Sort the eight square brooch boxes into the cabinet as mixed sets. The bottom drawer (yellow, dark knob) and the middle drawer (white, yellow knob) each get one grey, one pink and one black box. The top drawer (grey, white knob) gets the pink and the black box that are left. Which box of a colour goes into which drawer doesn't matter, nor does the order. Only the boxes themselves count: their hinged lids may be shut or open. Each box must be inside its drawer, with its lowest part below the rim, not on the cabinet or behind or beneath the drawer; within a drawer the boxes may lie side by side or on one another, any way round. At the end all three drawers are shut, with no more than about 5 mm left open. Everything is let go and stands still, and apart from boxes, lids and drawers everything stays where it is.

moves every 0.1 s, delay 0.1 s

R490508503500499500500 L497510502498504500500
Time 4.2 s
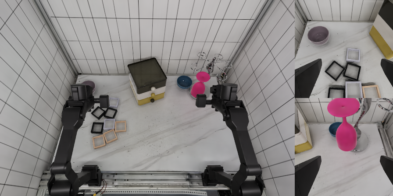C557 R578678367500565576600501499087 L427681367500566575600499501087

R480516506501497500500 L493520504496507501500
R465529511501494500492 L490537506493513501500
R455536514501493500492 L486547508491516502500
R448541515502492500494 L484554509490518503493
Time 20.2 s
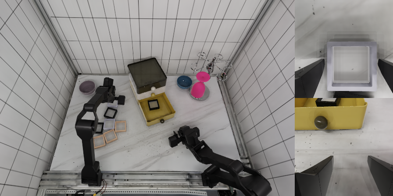C557 R543738344470559575593502536050 L437745399502594534599502488074

L500500500500500500492
L500500500500500500495
L501500500500500500495
L500500499500500500495
L500489499500500500505
L500477499
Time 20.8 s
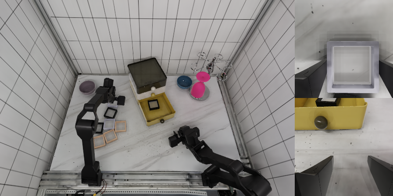C557 R543738344470559575593502536050 L437745399502594534599502488067

L504469497
L509469494501499500500
L525475483501496500500
L539480473501494499500
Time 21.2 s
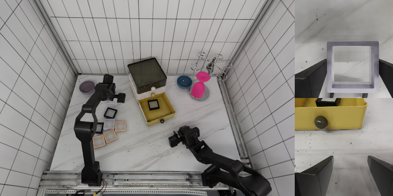C557 R543738344470559575593502536050 L440734397502594535599502489067

L549488465500494499500
L551491464500494499500
L552492466501493500500
L555492469501493500500
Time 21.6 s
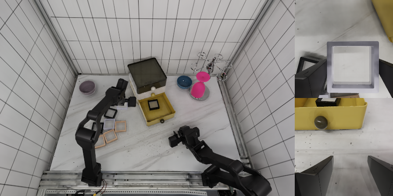C557 R543738344470559575593502536050 L459729384499593536600502497067

L557493475501493499500
L559493480501493499500
L561494488501492499500
L562495494502492499500
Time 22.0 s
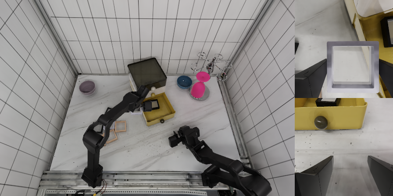C557 R543738344470559575593502536050 L482726374496593537600502507067

L560497501502493499500
L557498504501494500500
L543498505500495500500
L530498503501496499500
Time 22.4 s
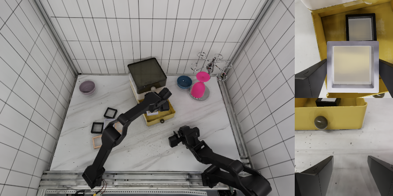C557 R543738344470559575593502536050 L505726374492592538599502515067

L514499502
L504499501
hold
hold
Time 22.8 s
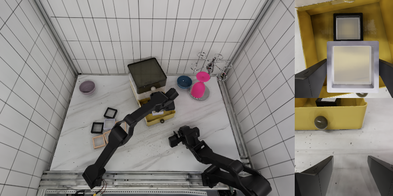C557 R543738344470559575593502536050 L511726374492592539598502518067

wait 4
L501511500499500500500
L501522501498500500500
L501533501497500500500
L501537500497500500500
L501532500
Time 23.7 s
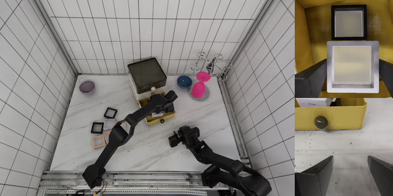C557 R543738344470559575593502536050 L511735374491593536598502518067

L500524500
L500512500500500500514
L499505500499500500513
L499501500499500500509
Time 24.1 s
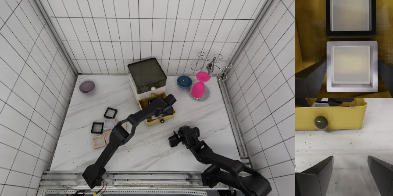C557 R543738344470559575593502536050 L511743374491593535598502518078

hold
hold
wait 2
L500488500
L500476500501500500500
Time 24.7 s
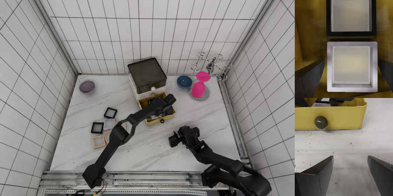C557 R543738344470559575593502536050 L511742375492593535598502518079

L493465496502504500500
L485462492502507501500
L468472483501516501500
L453484476501524501500
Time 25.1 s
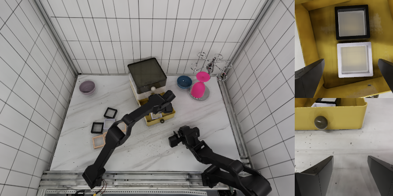C557 R543738344470559575593502536050 L507729372494593537599502511079

L445498471500528502500
L445502470501529502500
L444507470501529501500
L445508470501529501500
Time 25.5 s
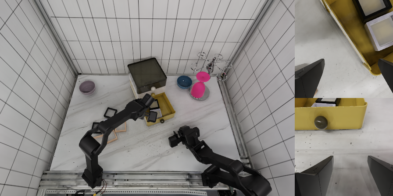C557 R543738344470559575593502536050 L485727361507593536596503473079

L445509470500529501500
L444509469500529501500
L444510469500528501500
L444510469500528501500
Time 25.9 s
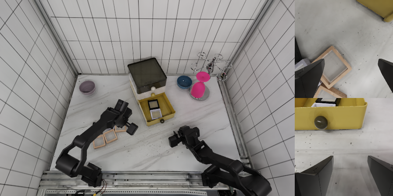C557 R543738344470559575593502536050 L462730350521593530578502438079

L446508470500528501500
L448509470500527501500
L461506477500520501500
L473504484500514500500
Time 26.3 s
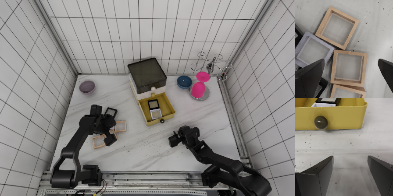C557 R543738344470559575593502536050 L442733338531593519550501413079

L487501493500507500500
L496501497
hold
hold
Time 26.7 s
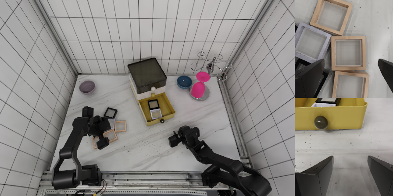C557 R543738344470559575593502536050 L437733335534593516541501409079

hold
hold
L499508502
L500517502501500500500
L500524501
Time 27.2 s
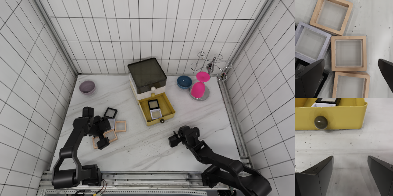C557 R543738344470559575593502536050 L437735336533593516542501409079

L500524501
L500521501
L500518501
L500510500500499500483
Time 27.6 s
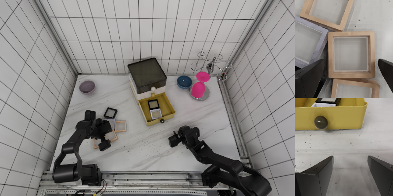C557 R543738344470559575593502536050 L437744336533593517542502409079

L500504500500499500483
L500500500500500500492
L500500499500500500495
L500500500500500500495
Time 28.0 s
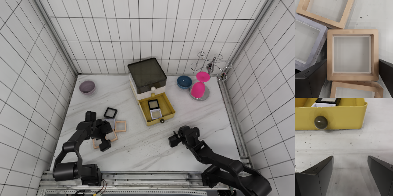C557 R543738344470559575593502536050 L437746336533593517542502409067

L500500500500500500495
L500488500500500500505
L500476500
L506469502500498500500
L511470504500495499500
L529475515501485499500
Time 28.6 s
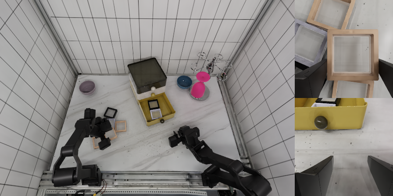C557 R543738344470559575593502536050 L438737336533593518544501410067

L544480523501477499500
L555485528500472498500
L557488530500471498500
L558491530500470498500
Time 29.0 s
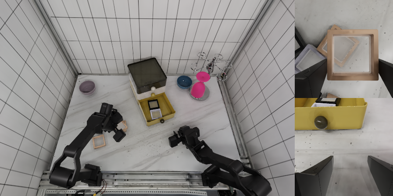C557 R543738344470559575593502536050 L456729345526593527569502428067

L557491530501470498500
L556492529500470498500
L557492529500471498500
L558494529500471498500
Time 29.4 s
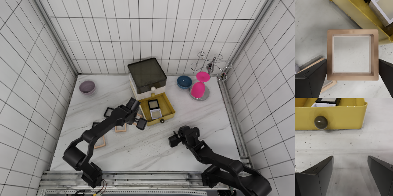C557 R543738344470559575593502536050 L479727357513592536592502461067

L557495529500470498500
L555497528500472498500
L552497527500473499500
L539499520499480499500
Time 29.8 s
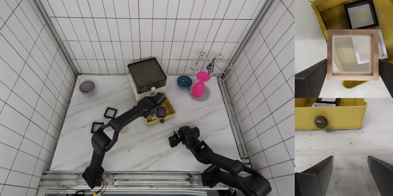C557 R543738344470559575593502536050 L502726368499592539600501500067

L527499514500485499500
L513499508500493500500
L503499503
hold
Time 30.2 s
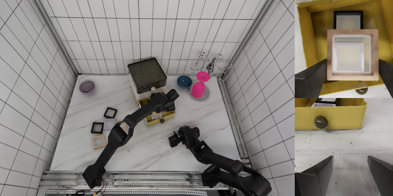C557 R543738344470559575593502536050 L511726373491592538598502518067

hold
hold
hold
L501514500
L501526500
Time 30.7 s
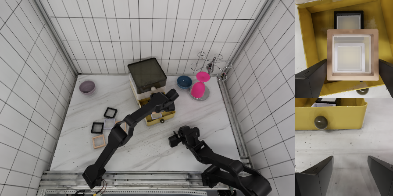C557 R543738344470559575593502536050 L511726373491592538598502518067

L502531500
L502527501
L500515500500500500514
L499505500500500500513
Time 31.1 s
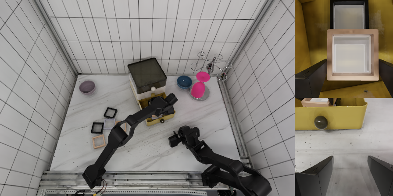C557 R543738344470559575593502536050 L511737373491592538598502518069

L500500500500500500509
hold
hold
hold
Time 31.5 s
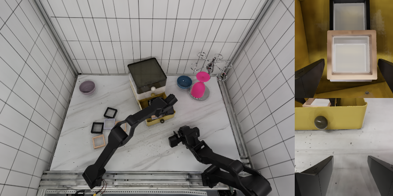C557 R543738344470559575593502536050 L511737373491592538598502518079

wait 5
L498488500
L495477499
R489500505499500499500 L476472492501502500500
R478500511 L457474487503503501500
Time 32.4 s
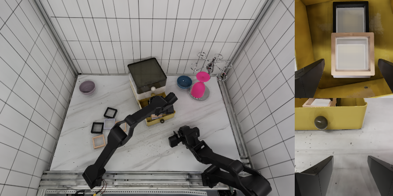C557 R543738344470560574593502536050 L509731372491592539598502518079

R462499520498500499500 L443486483503504501500
R454499525 L437496481503505501500
R457497528 L435503480503505501500
R467499526499500500500 L435505480503504501500
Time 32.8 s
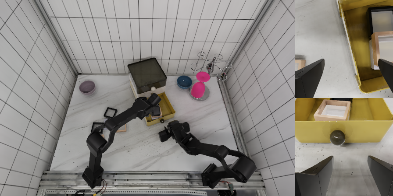C557 R528738352471561573593501536050 L487726366493590542599502512079

R479499526 L435507480503504501500
R486499525 L435508480503505501500
R488499530 L435508481504505501500
R486498534501500500500 L436509481503505502500
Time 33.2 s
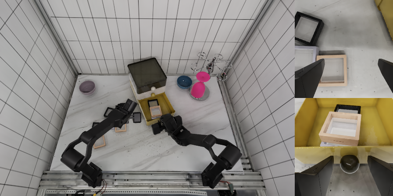C557 R520738363471562573593502535050 L460728358495589546600502506079

R485498538 L435508480503504502500
R483497541502500501500 L435508480503505501500
R482497543 L437507481503505501500
R483498543 L439507481503505501500
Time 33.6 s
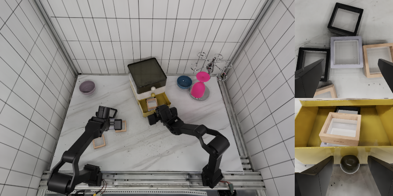C557 R514738379471561574594502535050 L434731351498587550600502500079

R484497539501499501500 L454506484502504501500
R487498534 L467503490502503501500
R489498527502500500500 L485502495
R491498523 L495501498
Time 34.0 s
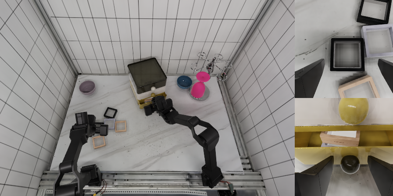C557 R508737394470560574593502536050 L418733346500585552600503495079

R493500516
R495499513
R498500507
R499500502
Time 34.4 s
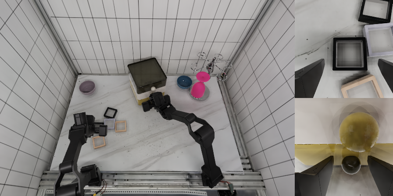C557 R505737400471559575593502536050 L417733346500585552600503495079

hold
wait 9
R503499492
R507500483
R507487483
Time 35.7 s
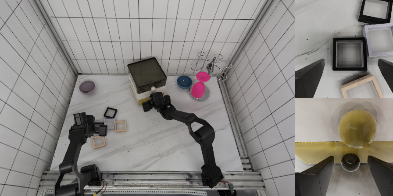C557 R506737398470560575593502536050 L417733346500585553600503495079

R505473487
R502467499
R499469507
R497481514
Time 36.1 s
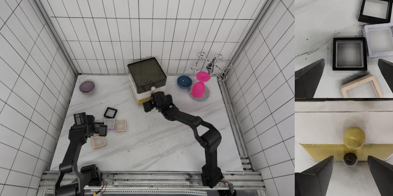C557 R507728395470559575593501536050 L417733346500585552600503495079

R495491515
R496498509499500500473
R499499503500500500473
R500499501500500500487
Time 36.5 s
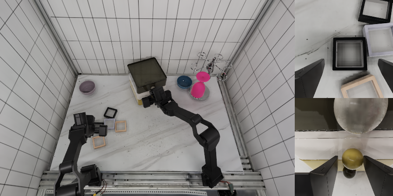C557 R505724399470560575593502536032 L417733346500585552600503495079

hold
hold
hold
R501499500500500500506
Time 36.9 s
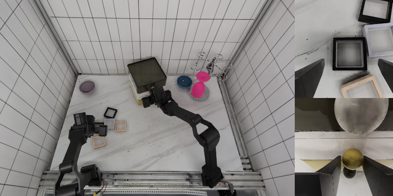C557 R505724400470560574593502536028 L417733346500585552600503495079

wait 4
R504501490 L500509501
R508502480 L501517501
R511503470 L500523501
R514503465 L500525501
R515504463 L500523500
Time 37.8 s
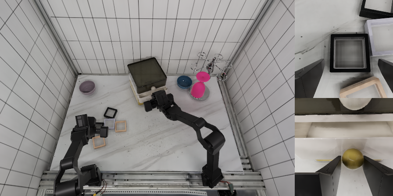C557 R509724391470560574593502536028 L417740346501585553600503495079

R515504463 L500518500
R514504463 L500510500499500500483
R515503463 L500503500500500500483
R514503462 L500501500500500500492
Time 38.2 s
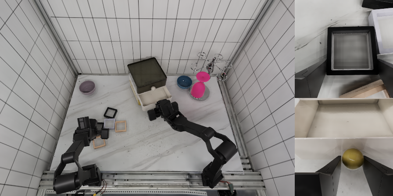C557 R515724376470559575593502536028 L417745346501585552600503495069

R514504462 L500501500500500500495
R513504468499500500500 L499501500499500500495
R511503474 L500500500500500500495
R505503486499500499523 L500500500500500500505
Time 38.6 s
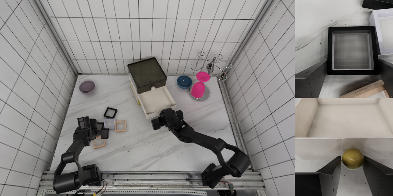C557 R520724363470559575593502536028 L417745346501585552600503495068

R501502495499500499523
R500501499499500500514
hold
hold
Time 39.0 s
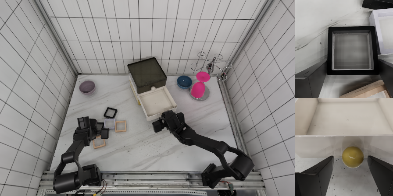C557 R521725360470560574593501536050 L417745346501585552600503495068

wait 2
R503499491 L500487500
R507498482 L500474499
R514497468 L508465502
R518496459 L515462505
